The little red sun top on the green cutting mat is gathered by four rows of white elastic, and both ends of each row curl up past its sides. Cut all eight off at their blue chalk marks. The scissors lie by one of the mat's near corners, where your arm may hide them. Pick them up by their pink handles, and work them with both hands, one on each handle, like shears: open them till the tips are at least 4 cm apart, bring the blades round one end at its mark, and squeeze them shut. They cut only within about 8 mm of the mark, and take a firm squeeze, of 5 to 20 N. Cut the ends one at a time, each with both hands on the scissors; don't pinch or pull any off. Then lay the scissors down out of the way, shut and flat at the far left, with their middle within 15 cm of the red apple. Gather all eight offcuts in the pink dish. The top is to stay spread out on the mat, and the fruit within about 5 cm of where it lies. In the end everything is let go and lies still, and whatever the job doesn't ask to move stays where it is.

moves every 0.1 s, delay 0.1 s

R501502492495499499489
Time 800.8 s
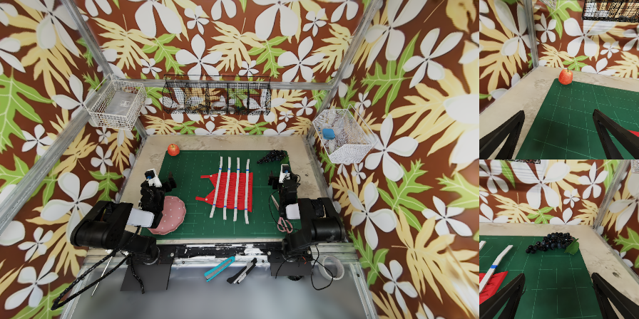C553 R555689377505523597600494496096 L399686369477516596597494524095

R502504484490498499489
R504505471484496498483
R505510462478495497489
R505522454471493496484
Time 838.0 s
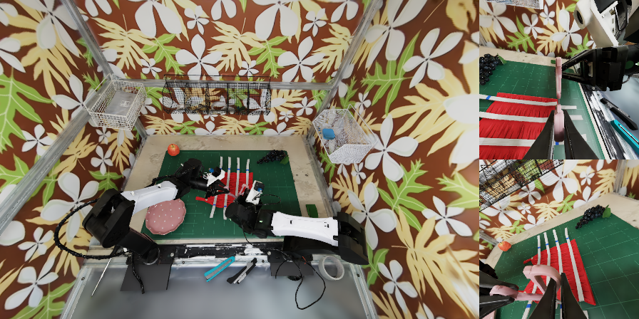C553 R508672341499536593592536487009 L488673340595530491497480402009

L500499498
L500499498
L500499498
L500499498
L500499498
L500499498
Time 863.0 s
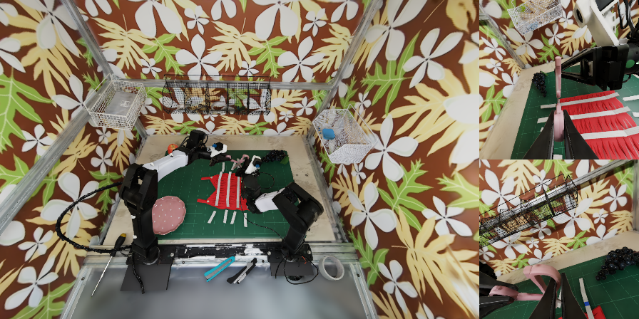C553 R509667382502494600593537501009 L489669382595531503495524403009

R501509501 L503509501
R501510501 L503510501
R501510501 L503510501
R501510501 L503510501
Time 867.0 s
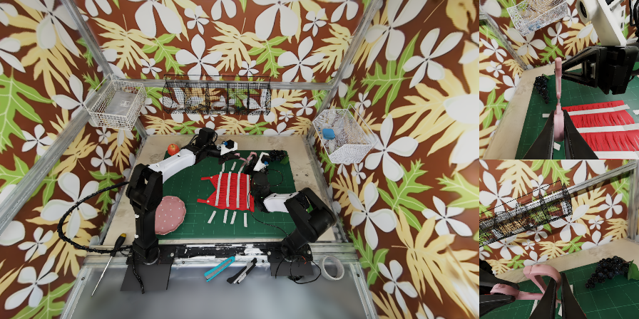C553 R519663383500495600594533501009 L500666383594534506498524403009

R511509500502500504493 L507508501501503496492
R509510500502500503493 L506509501502502497492
R506506499502500503493 L504506500502502498492
R504504499502500502493 L502504500502502498492
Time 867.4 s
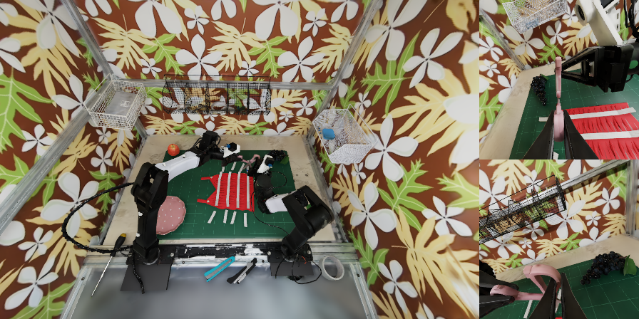C553 R523669383500496600594535501009 L503671383594533505497522403009

R502502499503500502493 L501502500502502498492
R502505500 L500504500502502498492
R502506499 L500506500
R502505499 L501505500
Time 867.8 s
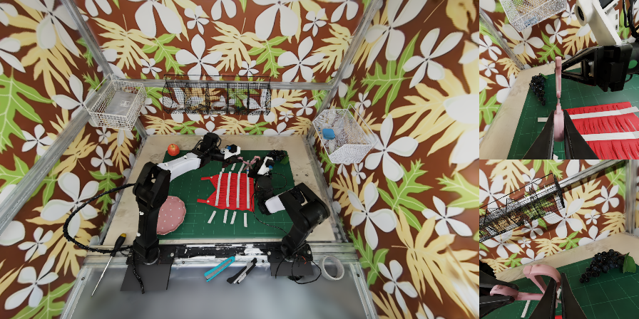C553 R523671383500495600594535501009 L504673383595532505497523403009

R502504499 L501504500
R501503500 L500503500
hold
R501498499 L499497500
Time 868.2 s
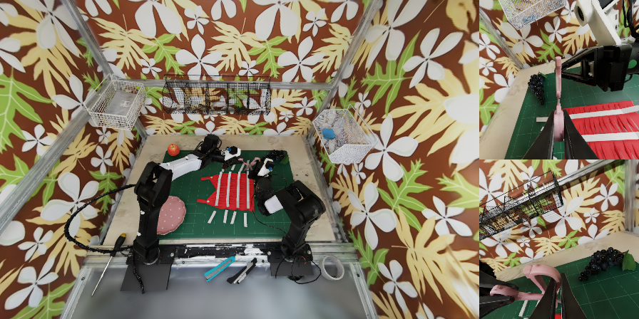C553 R524673383500494600593536502009 L504676383595532505497524403009

R500498499 L499497499
R500498499 L499497499
R500498500 L499498500
R500498500 L499497500
R500498500 L499497500
R500498500 L499498499
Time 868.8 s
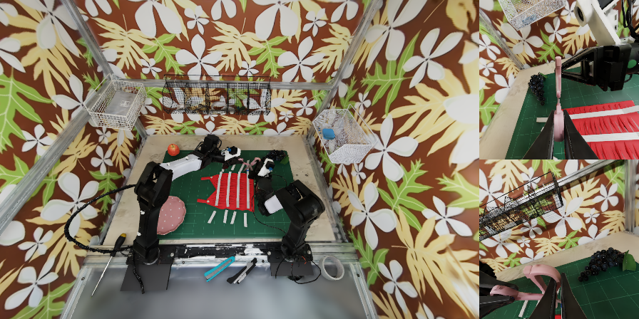C553 R524673383501494600593536502009 L504675383595532504496524403009

L500498499
hold
hold
hold
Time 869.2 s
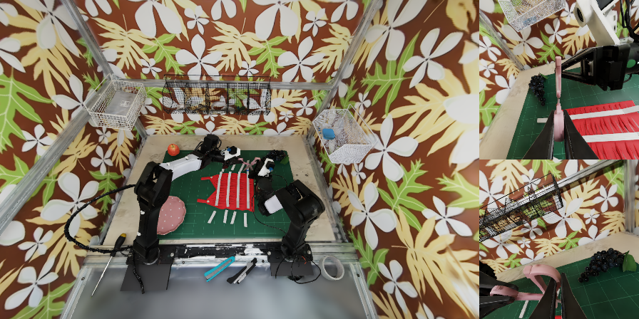C553 R524673383501493600593536502009 L504675383595531504496525403009

hold
R496499499499501496493 L502498499500499505492
R492497499499503491493 L504497498500498509492
R491496499498505487493 L506496497500497513492
R490495500498505484493 L508495497500495516492
R486495500498503484493 L510496497501494516492
R484495500499501485493 L511496497501494516492
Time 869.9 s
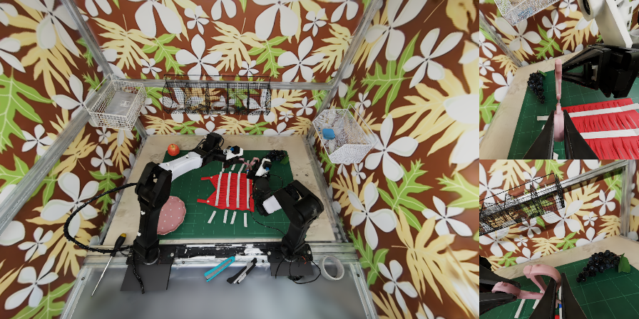C553 R522672383504494600596528498009 L506675383592539505495525403009

R479496500499498486493 L512498497501494514492
R474497500499496488493 L514500497500495512492
R472498500500494490493 L514502497500496510492
R469499500500492492493 L514502497500496509492
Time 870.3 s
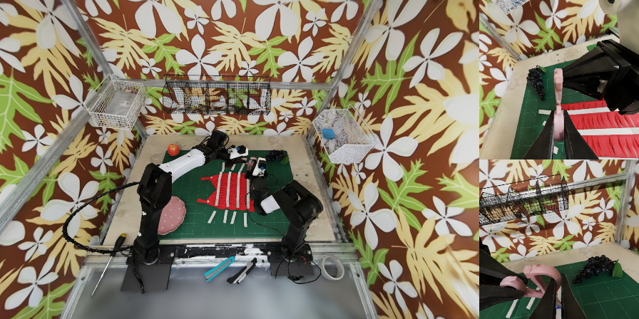C553 R520671383507494600599515494009 L508674383586550508495525403009

R471499500500491494493 L512503496500496507492
R473499499500490497493 L510503496500497505492
R474500499500490499493 L509503496500498504492
R474500499500490500493 L509503496500498504492
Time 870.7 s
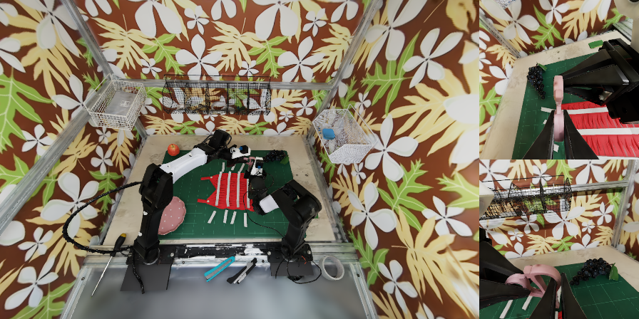C553 R519671383507493600599510494009 L509673383585553510495525403009

R489499500499493506493 L500501498500500499492
R505499501499497511493 L491499500499501493492
R507499501499497512493 L489499500499502492492
R503493500499498510493 L487494500499502490492
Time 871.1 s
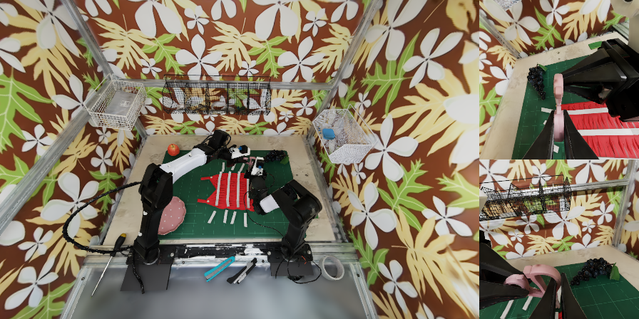C553 R520671383506494600599515495009 L508674383587548508495525403009

R497486500499498506493 L485488499499502490492
R488479500499500498493 L479484500499503488492
R479472501499502492493 L474479501499503485492
R476470502500504488493 L475477501501502488492
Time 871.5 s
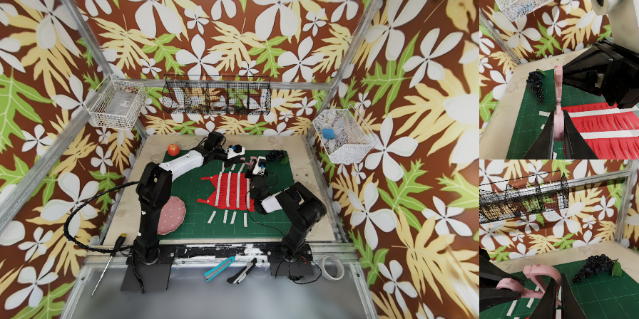C553 R519670383506498600599514494009 L504674383592538504495521402009

R477470502501504486493 L481475500502502491492
R481471501502504485493 L486475500503501494492
R482472500502504485493 L488476499503500495492
R481474500502504485493 L487476499503500496492
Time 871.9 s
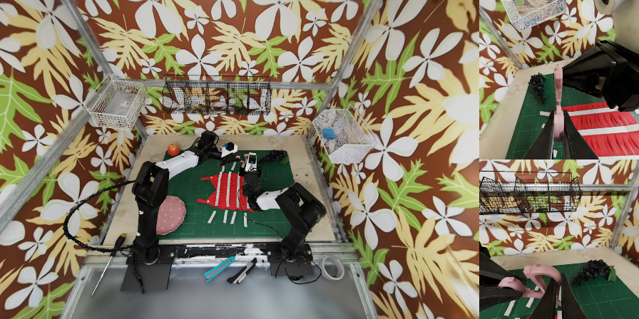C553 R512666384509499600600498491009 L500671384595531501495519402009

R480475500502504485493 L486477499503500497492
R479477501501504485493 L486479499502499497492
R480480502501504486493 L486481500502499497492
R484483501501503490493 L488484499502499498492
